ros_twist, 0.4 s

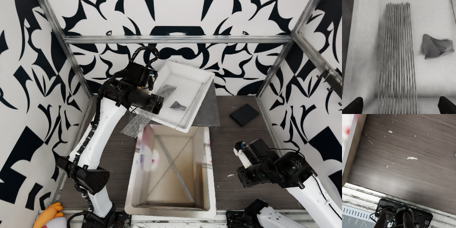R 125 -238 219, 25 8 -96, 31 -95 0, 20. L 382 122 346, 54 -25 -80, -42 -91 0, 90. Camera -106 48 903, 61 -1 -79, 0 -100 1

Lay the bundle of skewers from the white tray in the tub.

right_twist: {linear: {x: 0.000, y: 0.000, z: 0.000}, angular: {x: 0.00, y: 0.00, z: 0.00}}
right_gripper: {position: 0.021}
left_twist: {linear: {x: 0.031, y: -0.014, z: -0.043}, angular: {x: 0.06, y: 0.12, z: 0.00}}
left_gripper: {position: 0.091}
